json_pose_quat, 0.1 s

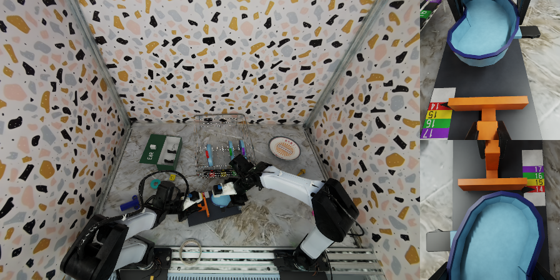R 216 -17 83, -12 49 -86, 97 24 0, 69. L 189 108 57, 21 -83 -52, -97 -25 0, 16. Camera -110 67 870, 64 -1 -77, 1 -100 2
{"right": {"position": [0.216, -0.017, 0.083], "rotation": [0.204, -0.595, -0.760, -0.161], "gripper": 0.069}, "left": {"position": [0.189, 0.108, 0.057], "rotation": [0.302, 0.688, -0.533, 0.388], "gripper": 0.016}}

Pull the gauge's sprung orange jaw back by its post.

{"right": {"position": [0.207, 0.015, 0.073], "rotation": [0.213, -0.608, -0.750, -0.153], "gripper": 0.055}, "left": {"position": [0.175, 0.137, 0.055], "rotation": [0.313, 0.684, -0.539, 0.378], "gripper": 0.001}}
